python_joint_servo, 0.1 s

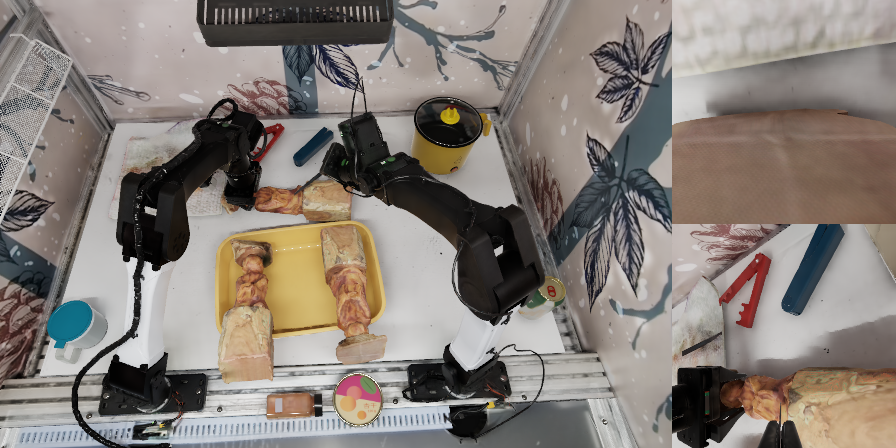R joints 28 101 76 -18 -3 49, 434 -61 172, 62 42 -66, -11 -79 -60, 1. L joints -20 136 115 -64 0 -102, 452 143 31, 8 -1 -100, 99 -13 8, 52. Camera -129 -45 883, 50 -3 -86, -4 -100 1
right.servo_j([0.487, 1.758, 1.329, -0.310, -0.059, 0.852])
right.gripper.move(0.001)
left.servo_j([-0.340, 2.374, 2.007, -1.119, -0.001, -1.781])
left.gripper.move(0.052)

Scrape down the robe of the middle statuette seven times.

right.servo_j([0.462, 1.724, 1.345, -0.401, -0.070, 0.825])
right.gripper.move(0.000)
left.servo_j([-0.341, 2.374, 2.007, -1.120, -0.001, -1.783])
left.gripper.move(0.012)
